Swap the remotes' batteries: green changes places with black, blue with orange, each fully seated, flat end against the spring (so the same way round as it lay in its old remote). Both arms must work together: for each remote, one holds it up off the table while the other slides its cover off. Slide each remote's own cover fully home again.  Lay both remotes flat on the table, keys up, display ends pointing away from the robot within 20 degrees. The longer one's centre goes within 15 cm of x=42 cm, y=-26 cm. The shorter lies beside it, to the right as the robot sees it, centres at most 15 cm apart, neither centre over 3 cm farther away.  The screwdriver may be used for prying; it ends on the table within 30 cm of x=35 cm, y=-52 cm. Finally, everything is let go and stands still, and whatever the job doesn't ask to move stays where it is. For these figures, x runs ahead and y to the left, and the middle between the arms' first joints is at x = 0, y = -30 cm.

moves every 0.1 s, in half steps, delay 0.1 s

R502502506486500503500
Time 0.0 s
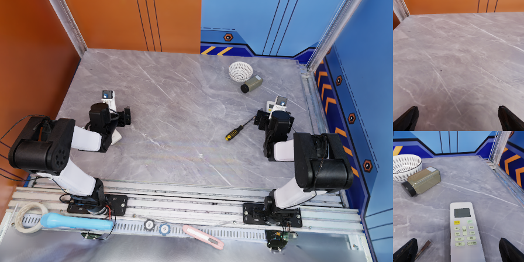C560 R581691380526539588596496474092 L419695389496544590600506501092

R505504512470498508500
R507498520461498511500
R509490521457498513500
R507506512449498515495
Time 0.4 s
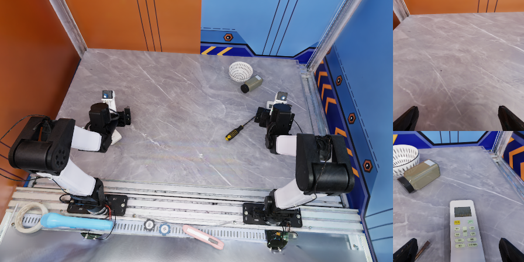C560 R582690384524551582597496475092 L419695389496544590600506501092

R504522500443498516495
R504528496439498516500
R504534494437498516500
R503534490437498516500
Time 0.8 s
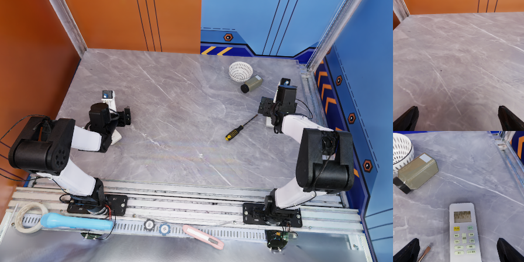C560 R584689388520568571597497476088 L419695389496544590600506501092

R503530488437498516500
R503526486439498516495
R503524484439498516495
R501522480437498516495
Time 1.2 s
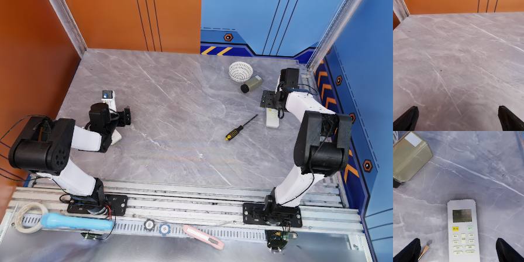C560 R585691392514586548597498477083 L419695389496544590600506501092

R501520478437496516500
R498516470451496513500
R498516464453496513500
R498514464451496513500
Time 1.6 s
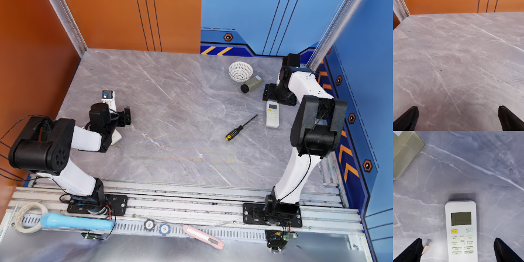C560 R587693394509595531597498477081 L419695389496544590600506501092

R499508478457496511500
R500508476455496511500
R498508468449496513500
R500506468455496513500
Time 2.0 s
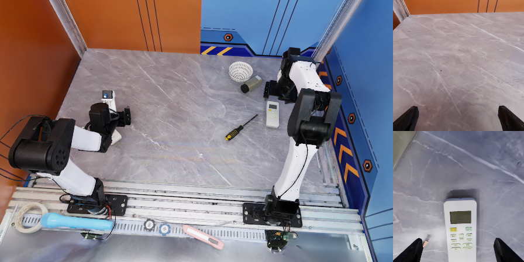C560 R587693396505599516598498478081 L419695389496544590600506501092

R497508460463496511500
R492506446470496508500
R491500457478498505500
R494498468484498505500
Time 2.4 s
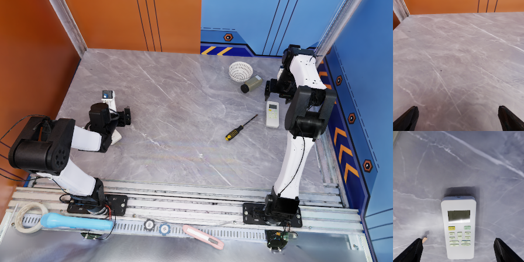C560 R588694395502600504598499479081 L419695389496544590600506501092

R494498474486498505500
R497500480488498503500
R499504484492498503500
R499506488494500502500
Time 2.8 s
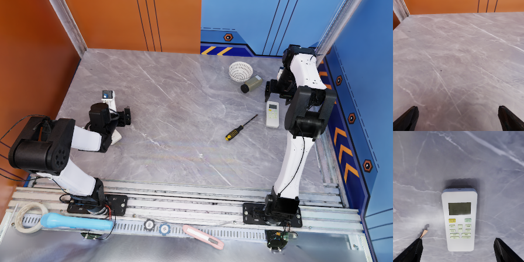C560 R587693393501600500598499480081 L419695389496544590600506501092

R499504492
R500504496
R500504498
R500504500
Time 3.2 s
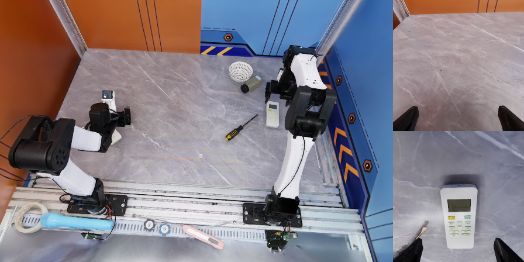C560 R587694392500600498598500480081 L419695389496544590600506501092

R500504500
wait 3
R500526496500498500500
R499544492
R499554492
R502538504508496497500
R505520514512496497500
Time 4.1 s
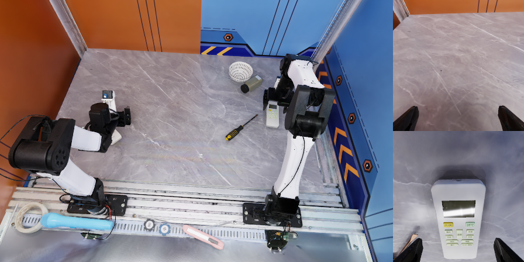C560 R587702388499600493598500480081 L419695389496544590600506501092

R505512518512498497500
R505504518512498497500
R505504514510498497500
R505506510508498497500
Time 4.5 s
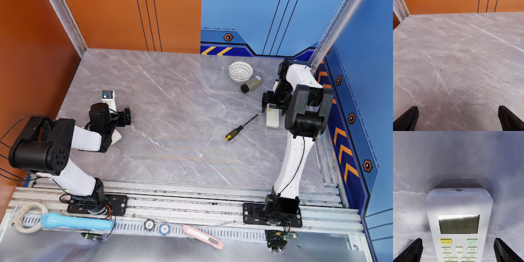C560 R587707389499600495598500481081 L419695389496544590600506501092

R503506510508498497500
R503506510506500498500
R503504508506500498500
R503500508
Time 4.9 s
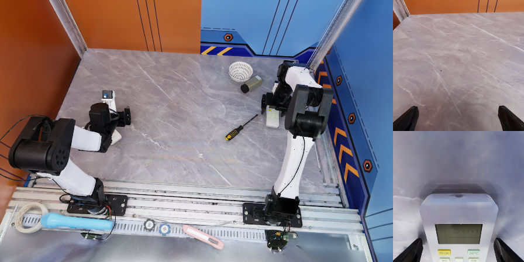C560 R587709389499600496598500482081 L419695389496544590600506501092

R502500506
R502496506
R502496506
R502496506
R502496506
R502496506
R502496506
R502496506
R500496506
R500496504
R502494506
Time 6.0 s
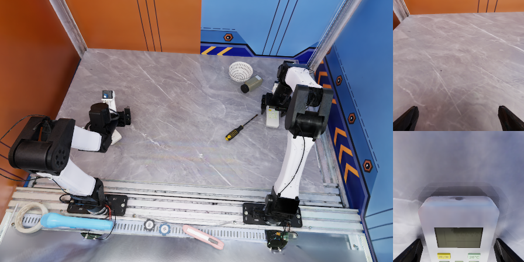C560 R587709389499600497598500481080 L419695389496544590600506501092

R505492508
R505492508
R505492510
R505492510
R505492510
R505492510
R502492506
R502492504
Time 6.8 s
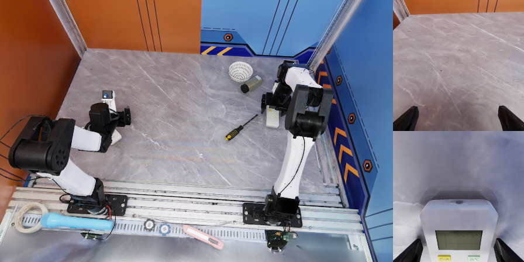C560 R587709390499600498598500482080 L419695389496544590600506501092

R502494504
R502496500
R502500496
R500504494
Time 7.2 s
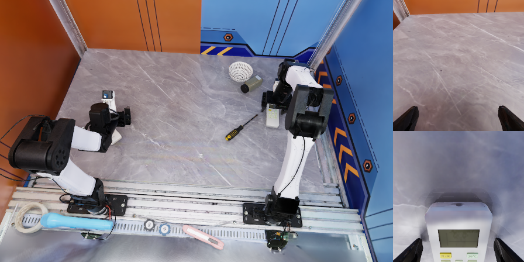C560 R587708392500600500598500481080 L419695389496544590600506501092

R500504494
R500504496
R500504498
R500504500
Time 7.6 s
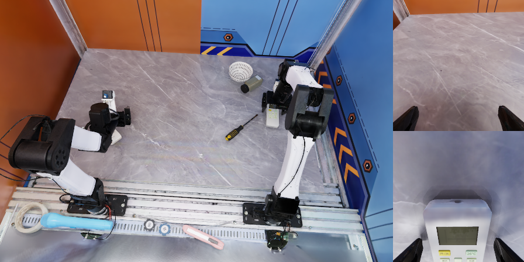C560 R587708391500600499598500481080 L419695389496544590600506501092

hold
hold
hold
hold
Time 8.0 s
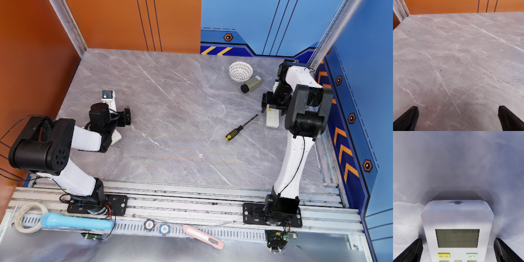C560 R587709391500600498598500482080 L419695389496544590600506501092

hold
R500500500500500500460
R500500500500500500460
R500500500500500500460
R498500500500500500460
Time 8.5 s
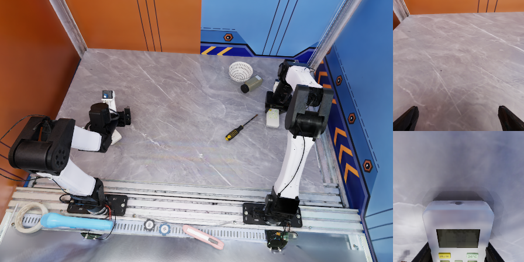C560 R588708391500600498598500482052 L419695389496544590600506501092

R498500500500500500460
R498500500500500500460
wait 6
R496470498502498502490
R492440499504498504490
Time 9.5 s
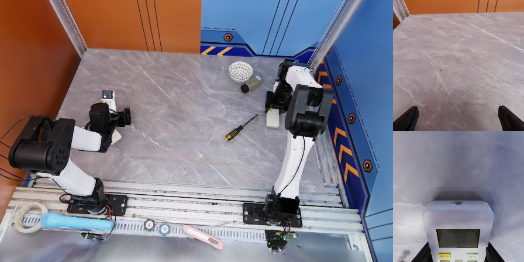C560 R587708391500600498598500482052 L419695389496544590600506501092

R488412497506496506490
R490416501508496505490
R470412494519486513490
R449410489527478520490
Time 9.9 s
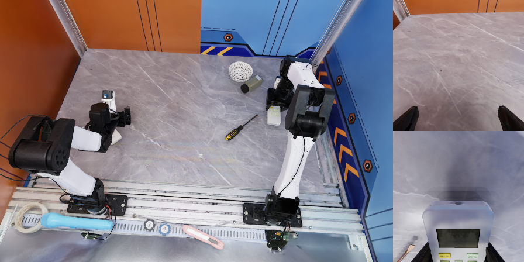C560 R587702391498600499599501483052 L419695389496544590600506501092

R433412485536470526490
R427420491542466527490
R420432499544464529490
R418440506546462531490
